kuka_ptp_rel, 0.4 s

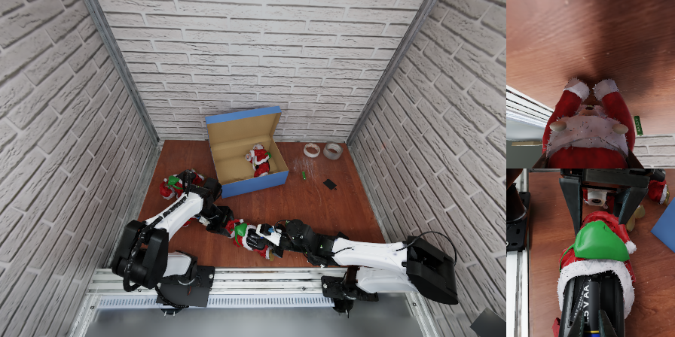R joints 67 74 28 16 -7 -10, 127 42 122, 22 83 -51, 97 -20 9, 13. L joints -15 74 43 -58 35 -91, 163 161 91, -13 -56 -82, 97 -24 1, 48. Camera -135 83 886, 61 1 -79, 7 -100 4

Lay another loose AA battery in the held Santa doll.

R: PTP_REL {A1 0.22, A2 4.52, A3 -1.23, A4 6.23, A5 0.39, A6 0.31}
R: GRIP(9.1)
L: GRIP(43.1)
